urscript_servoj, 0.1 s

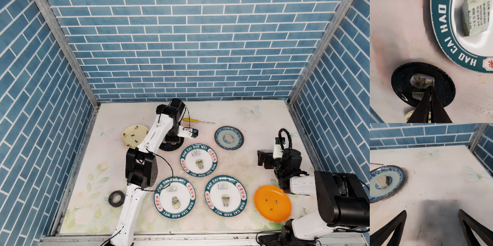R joints -11 90 20 38 -6 -2, 364 -357 48, 85 -5 -52, -8 -100 -3, 93. L joints -25 151 147 -78 -1 74, 484 81 49, 12 -5 -99, -98 15 -13, 4. Camera -78 74 899, 61 -5 -79, -10 -99 -1
servoj([-0.1842, 1.5689, 0.3561, 0.6702, -0.1042, -0.0346]) # right
rq_move(0) # right
servoj([-0.4319, 2.6356, 2.5694, -1.3641, -0.0116, 1.2844]) # left
rq_move(245) # left

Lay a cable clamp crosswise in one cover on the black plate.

servoj([-0.4281, 2.6289, 2.5552, -1.3254, -0.0051, 1.2954]) # left
rq_move(255) # left
